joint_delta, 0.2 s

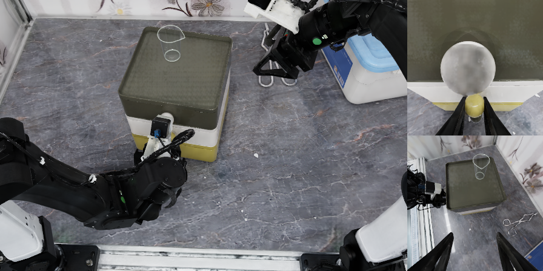R joints 16 90 99 -71 -33 -46, 314 -115 299, 21 63 -75, 94 -33 -2, 71. L joints -66 92 22 37 -56 -24, 250 73 100, 94 -13 -30, -15 -99 -6, 29. Camera -146 -26 773, 52 3 -85, 4 -100 -1

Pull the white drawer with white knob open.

R500500500500500500499 L524554542581616566489
